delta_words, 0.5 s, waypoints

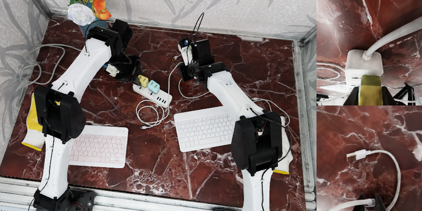R 114 754 397, -23 83 51, 91 0 42, 14. L -71 717 327, 44 88 -15, 29 2 96, 28. Camera 777, 0 96 30, 100 0 0

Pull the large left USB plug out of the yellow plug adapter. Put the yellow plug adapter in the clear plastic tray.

R open 26 L right 0 tipaway 0 close 28
